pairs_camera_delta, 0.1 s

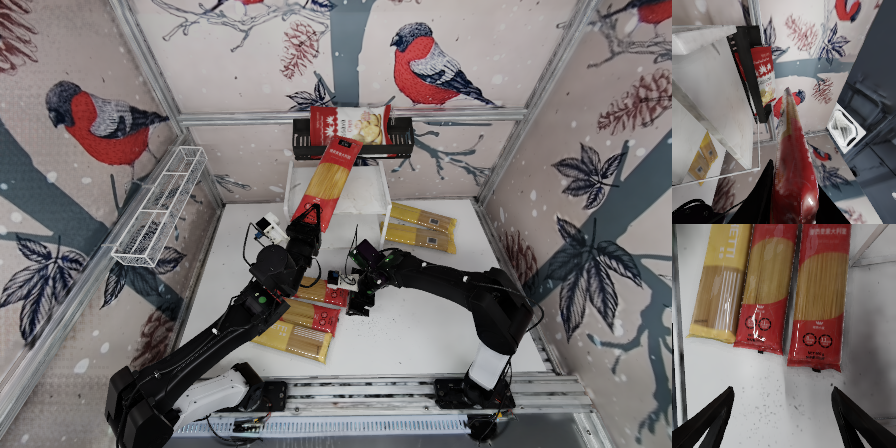R 46 231 854, -44 57 70, 11 -73 67, 94. L -47 -28 649, 31 -83 46, 0 -48 -88, 26. Camera 900, -1 -64 -77

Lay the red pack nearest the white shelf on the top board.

R: position x=-34 y=-16 z=+32 rotation rx=+2.6 ry=+0.6 rz=+4.0 grip=+1 | L: position x=-16 y=-16 z=+9 rotation rx=-4.3 ry=-4.4 rz=-8.4 grip=-26
